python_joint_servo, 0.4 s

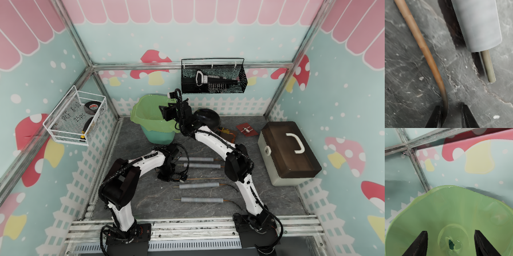R joints 38 131 123 1 2 14, 542 116 310, 80 59 -13, 55 -80 -22, 51. L joints -34 106 66 -51 5 82, 255 120 16, -7 -5 -100, -91 42 4, 21. Camera -108 29 908, 63 -6 -77, -8 -100 2
right.servo_j([0.657, 2.286, 2.150, 0.014, 0.032, 0.237])
right.gripper.move(0.051)
left.servo_j([-0.590, 1.858, 1.153, -0.886, 0.093, 1.431])
left.gripper.move(0.021)

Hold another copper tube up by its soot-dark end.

right.servo_j([0.567, 1.884, 1.846, -0.445, -0.154, 0.025])
right.gripper.move(0.052)
left.servo_j([-0.560, 1.640, 1.184, -0.963, 0.172, 1.095])
left.gripper.move(0.022)
